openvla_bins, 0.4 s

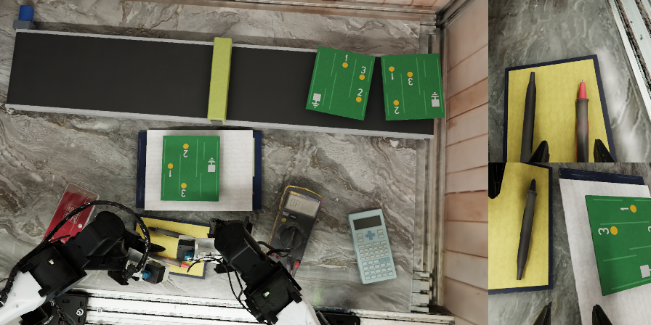R -64 142 876, -52 -28 81, 16 -96 -23, 32. L -187 205 899, 67 20 72, -26 96 -3, 34. Camera 981, -1 -11 -99

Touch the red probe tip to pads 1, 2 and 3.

124 132 128 105 120 136 88 125 131 140 122 121 128 93
